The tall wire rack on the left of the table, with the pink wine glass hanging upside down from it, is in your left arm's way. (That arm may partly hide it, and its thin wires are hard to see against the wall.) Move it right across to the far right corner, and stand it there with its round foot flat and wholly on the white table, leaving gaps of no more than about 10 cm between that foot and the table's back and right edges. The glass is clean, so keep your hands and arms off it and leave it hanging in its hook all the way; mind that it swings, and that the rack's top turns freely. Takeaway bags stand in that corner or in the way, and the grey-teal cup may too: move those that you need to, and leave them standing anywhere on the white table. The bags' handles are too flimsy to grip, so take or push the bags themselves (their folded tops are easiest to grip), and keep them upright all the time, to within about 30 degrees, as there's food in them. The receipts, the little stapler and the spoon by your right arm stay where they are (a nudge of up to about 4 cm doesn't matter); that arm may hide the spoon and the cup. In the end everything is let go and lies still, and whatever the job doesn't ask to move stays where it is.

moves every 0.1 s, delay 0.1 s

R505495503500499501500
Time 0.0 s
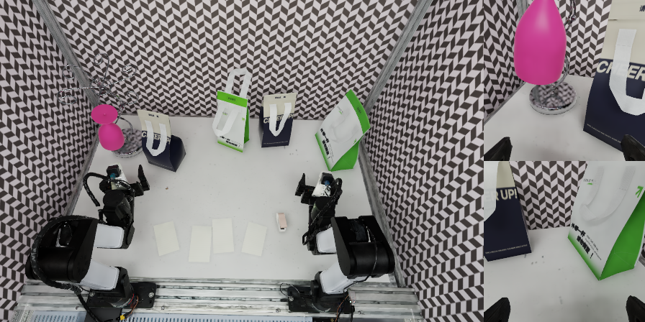C556 R574706376518514597598501481094 L409701380478510597597497522094

R510491506500498502500
R520480511500496504492
R525469517502494505492
R527464520502491507490
R523470520499488508494
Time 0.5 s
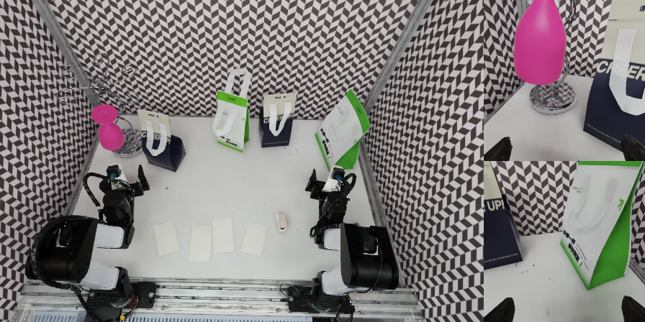C556 R583700379519513597598503481085 L409701380478510597597497522094

R520475519497487509491
R519475519497486509494
R519473518497486509491
R520472518497487509494
R521474518496487509491
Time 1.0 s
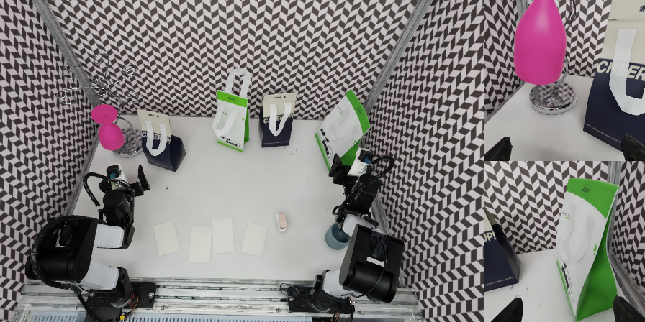C556 R597687387509513599599511490071 L409701380478510597597497522094

R521478518495487510494
R523480517495488510491
R523479517495488510494
R523477517495489510492
R523476516495489510494
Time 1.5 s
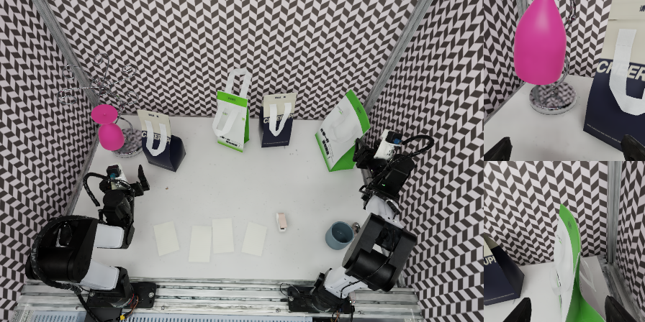C556 R610675395497515599598519500057 L409701380478510597597497522094

R518482512495490509494
R513488509495491508500
R504498504496494507500
R499502502497495505500
R498503500498497504500
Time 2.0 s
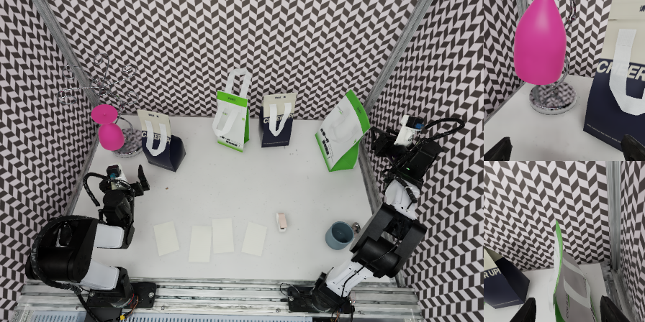C556 R618667399488517598596526507050 L409701380478510597597497522094

R499501500499498503500
hold
hold
R502498501
R502498501
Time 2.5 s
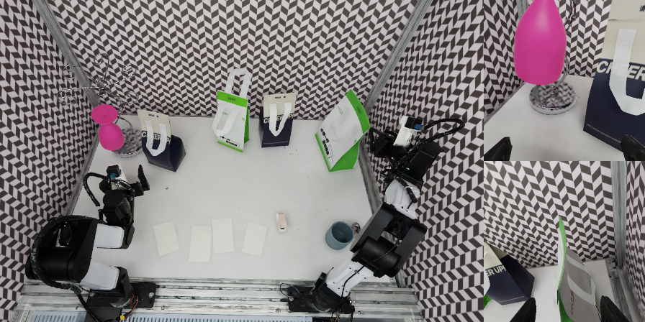C556 R617668399485518597595529509050 L409701380478510597597497522094

R501497501
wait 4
R497502503500501499500
R495504506500502499500
R491511515499504499500
R488516522500506499500
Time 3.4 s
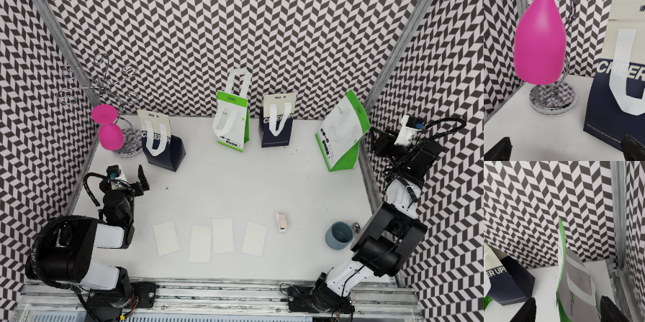C556 R617668400485518597595529509050 L409701380478510597597497522094

R488521529500506499500
R492523531500506499500
R498522530500506499500
R501516528501505498500
R502503521503504497500
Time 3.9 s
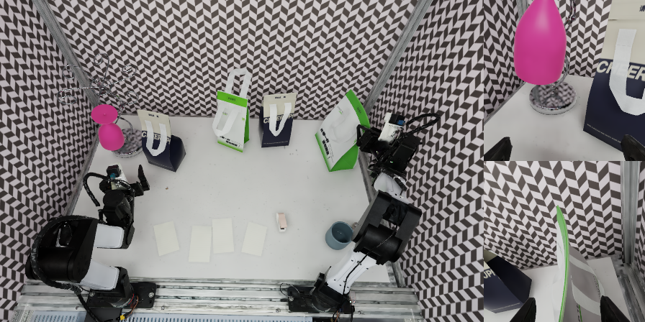C556 R613678410488521597595531505050 L409701380478510597597497522094

R502496516505503497500
R501495514505503497500
R500497511504502498492
R498498508503502498492
R498496505502501498495
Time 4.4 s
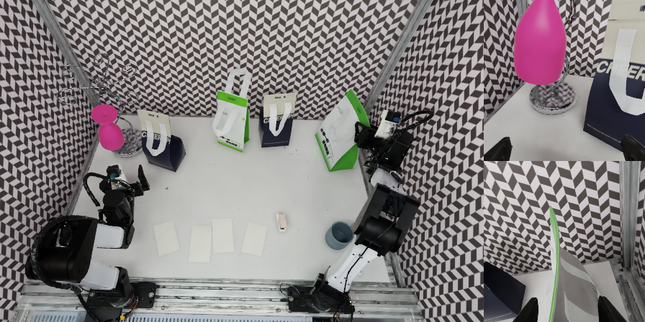C556 R613680415489520597595530504044 L409701380478510597597497522094

R499495504502501498500
R499495504502501498500
R499497503
R499498502502501499490
R499499502501501499490
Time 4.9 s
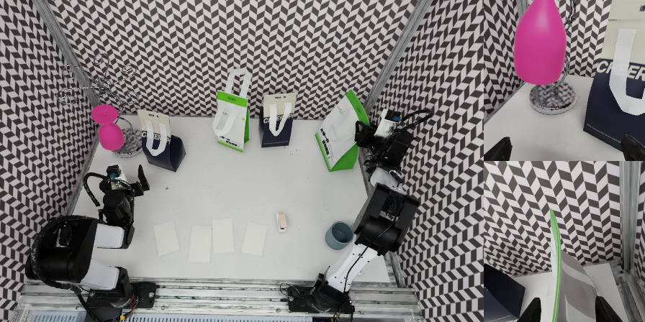C556 R613679416490519598595530504039 L409701380478510597597497522094

R500500501501501499495
hold
R500502500
R500503499
R499504499499500500468
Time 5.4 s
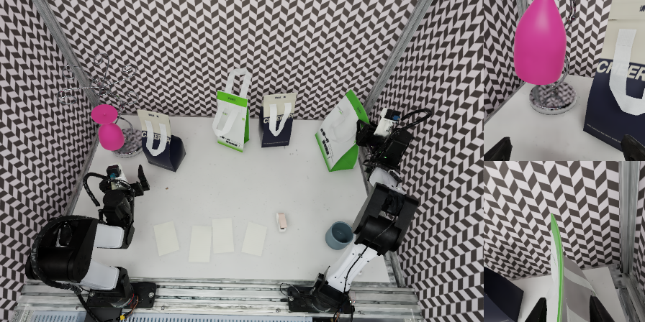C556 R613678417491518598596528503032 L409701380478510597597497522094

R499503499499500500468
R499503499499500501488
R499505499
R499505499
R499505499
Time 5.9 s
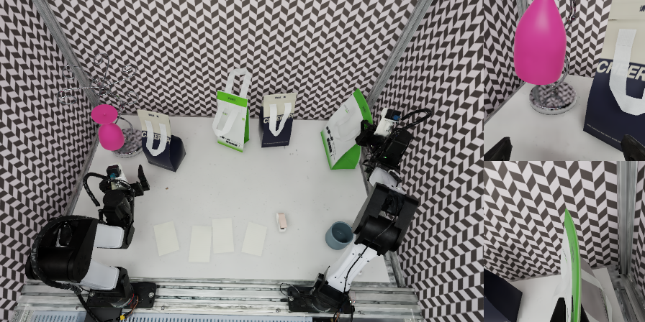C556 R614678417492517598596528503002 L409701380478510597597497522094

R499501499
R499497499
R499490499
R499483499
R499480499
R499478499
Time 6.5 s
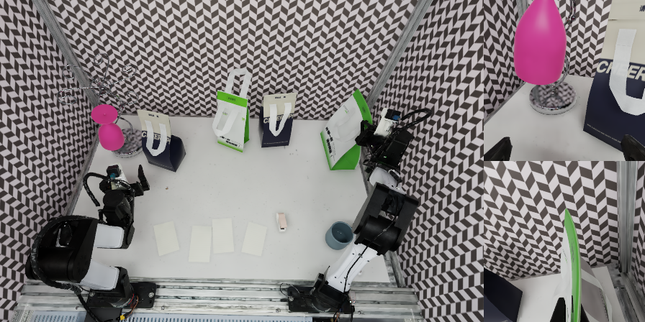C556 R614678417492518598596528502002 L409701380478510597597497522094

R499480498
R499480497
R498481497
R498481497
R498481497
R498481497
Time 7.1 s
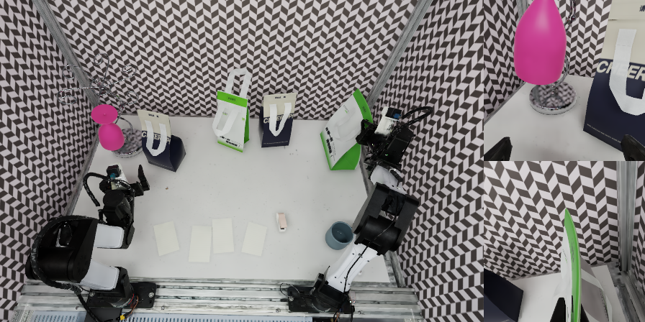C556 R614678417492520598596529502002 L409701380478510597597497522094

R499482498
R499483499503499499498
R500486500503499498498
R500490500503499498498
R500495500
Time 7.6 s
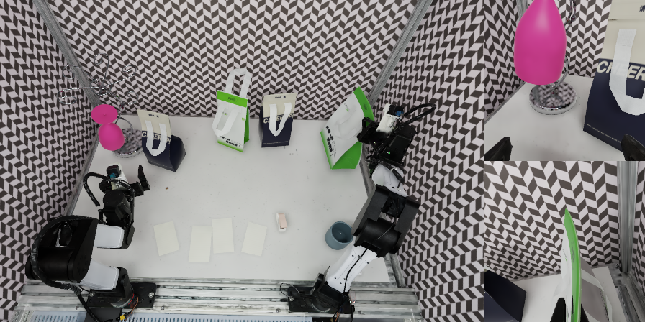C556 R613674417492520598596530502002 L409701380478510597597497522094

R500497500
R501498500
R501498500
R501498500
hold
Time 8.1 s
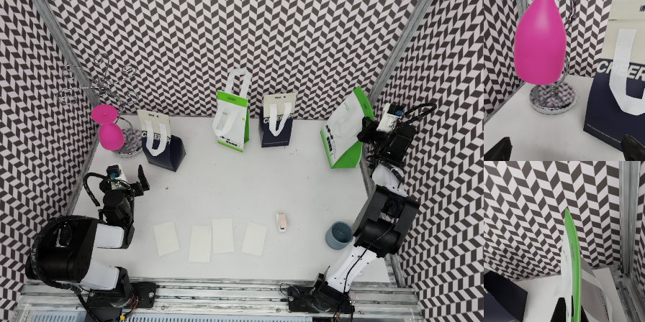C556 R613674417491519598596529503002 L409701380478510597597497522094

hold
hold
hold
hold
hold
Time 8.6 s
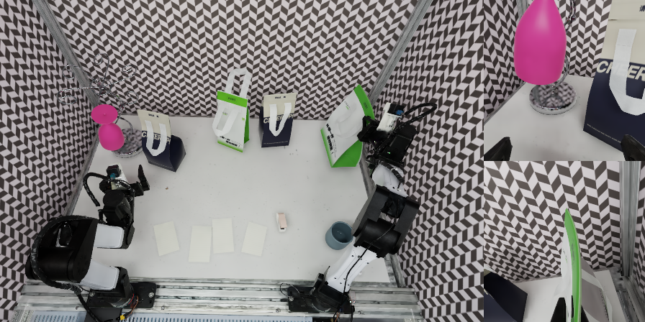C556 R613673417491518598596528503002 L409701380478510597597497522094

hold
R500502495
R500502490
R500502478499501501499
R502503468
R504503461499502501499
R505503459
R503504460500501500499
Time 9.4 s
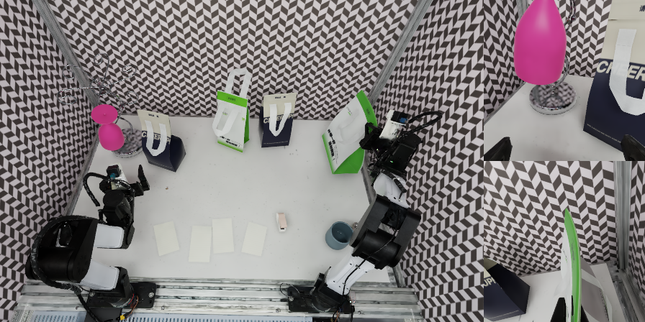C556 R613672407492518598596529502002 L409701380478510597597497522094

R502506460499501500499
R501507461
R501507461499501501499
R501508460
R501509460
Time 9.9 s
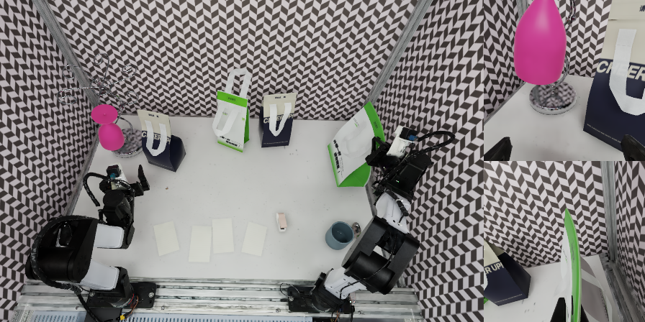C556 R614670390495517599596527500002 L409701380478510597597497522094

R500510460497500502499
R499511461497500503498
R498515462496500504499
R498517466495500504499
R498518473495499505499
